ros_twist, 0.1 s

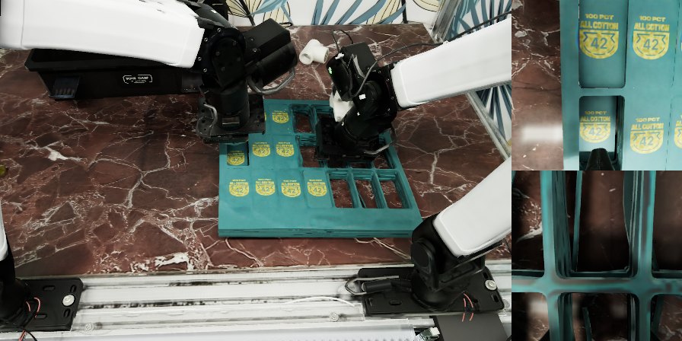R 260 -204 23, 33 14 -94, 2 -99 -14, 50. L 254 -23 83, 32 -4 -95, 3 -100 5, 0. Camera -201 -38 563, 62 -3 -78, -4 -100 1

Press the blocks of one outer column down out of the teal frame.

right_twist: {linear: {x: 0.000, y: 0.000, z: 0.000}, angular: {x: 0.00, y: 0.00, z: 0.00}}
right_gripper: {position: 0.007}
left_twist: {linear: {x: -0.123, y: 0.000, z: 0.016}, angular: {x: 0.00, y: 0.00, z: 0.00}}
left_gripper: {position: 0.000}
